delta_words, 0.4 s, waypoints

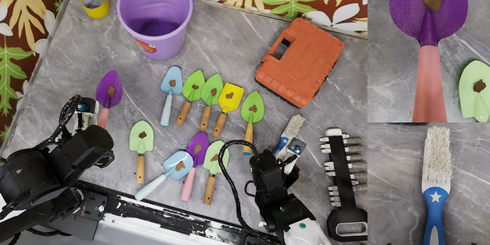R 269 701 61, 43 66 61, 84 -6 -54, 53. L -216 605 107, 3 84 55, 99 3 -10, 25. Camera 756, 0 98 22, 100 0 0

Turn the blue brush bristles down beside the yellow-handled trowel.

R right 5 down 41 away 10 tipaway 5 cw 4 open 1 L tipaway 0 close 25
